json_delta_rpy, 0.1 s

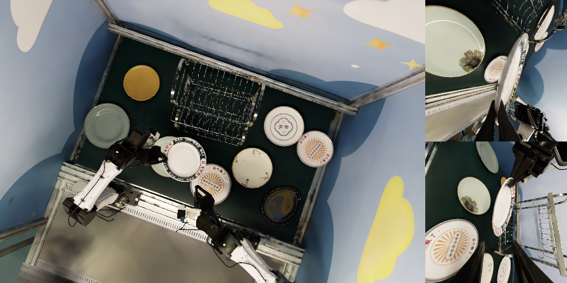R 159 -51 238, 57 64 -51, 61 9 79, 45. L 234 127 219, 5 -65 -76, 40 -68 61, 6. Camera 292 -72 1457, 7 3 -100, 34 -94 0

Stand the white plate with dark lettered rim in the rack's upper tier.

{"right": {"position": {"x": 4.7, "y": 8.6, "z": -5.2}, "rotation": {"roll": 0.7, "pitch": 0.3, "yaw": -0.3}}, "left": {"position": {"x": 0.4, "y": -0.3, "z": 0.5}, "rotation": {"roll": -0.1, "pitch": -0.3, "yaw": 0.0}, "grip": 0.00}}
